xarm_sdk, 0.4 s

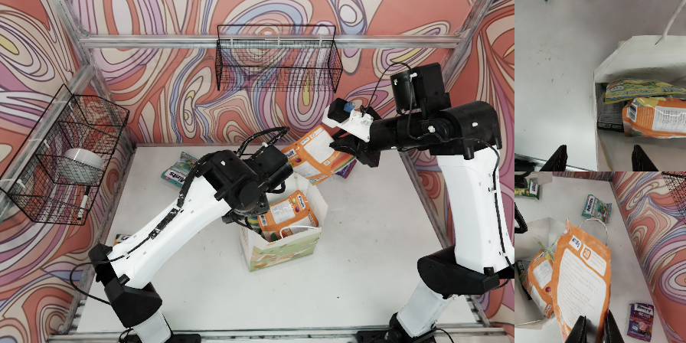R 313 -112 444, 44 64 -63, 90 -30 33, 11. L 251 89 295, 43 5 -90, 25 -97 6, 49. Camera -124 60 880, 64 -1 -77, -2 -100 0
right.set_servo_cartesian([313.0, -112.3, 444.0, 152.4, -44.7, 91.7])
right.set_gripper_position(102)
left.set_servo_cartesian([250.7, 88.7, 295.5, 176.0, -25.4, 16.4])
left.set_gripper_position(444)

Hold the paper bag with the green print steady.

right.set_servo_cartesian([314.4, -93.9, 421.9, 156.6, -40.8, 90.3])
right.set_gripper_position(78)
left.set_servo_cartesian([250.8, 88.6, 295.7, 176.0, -25.4, 16.4])
left.set_gripper_position(452)
